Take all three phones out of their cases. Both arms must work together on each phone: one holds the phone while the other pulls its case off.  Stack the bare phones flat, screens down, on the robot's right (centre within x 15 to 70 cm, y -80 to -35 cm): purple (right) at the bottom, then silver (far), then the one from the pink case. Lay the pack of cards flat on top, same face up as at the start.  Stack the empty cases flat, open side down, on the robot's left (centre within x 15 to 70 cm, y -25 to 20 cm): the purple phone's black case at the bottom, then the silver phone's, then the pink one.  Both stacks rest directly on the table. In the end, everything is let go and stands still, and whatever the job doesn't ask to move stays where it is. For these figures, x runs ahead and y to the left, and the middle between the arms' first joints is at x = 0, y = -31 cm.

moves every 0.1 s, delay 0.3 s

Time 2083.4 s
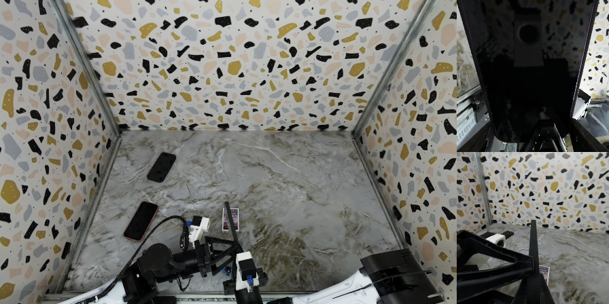C549 R505658309478497598598500522008 L506663308597497525498400498074

R489502487499492502493 L505513497498503505490
R489502487499492502493 L505513497498503505490
R489501487499492502493 L505513497498503505490
R489501486499492502493 L505512496498503505490
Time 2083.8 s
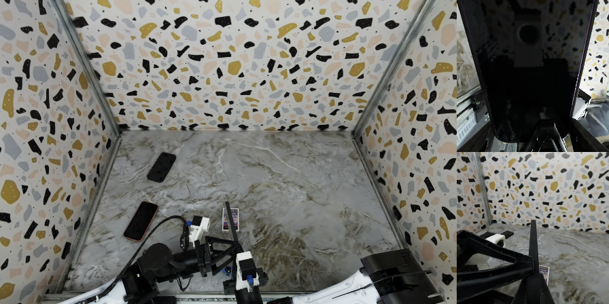C549 R505658309478497598598500522008 L506663309597497525498400498074

R488501486499492502493 L505512496498503504490
R488500486500492502493 L505511496498503504490
R488500486500492502493 L505511496498503504490
R488499486500493502493 L505511496498503504490
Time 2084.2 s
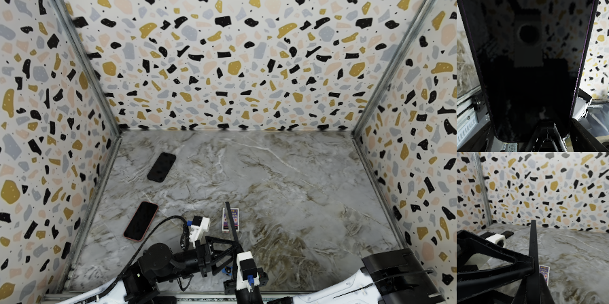C549 R505659309478497598598500522008 L507663309597498525498400498074

R488500486500493502493 L505511496498503504490
R488501487499492502493 L505512496498503505490
R488502486499492503493 L505513496498503505490
R488503486499492503493 L505514496498503506490
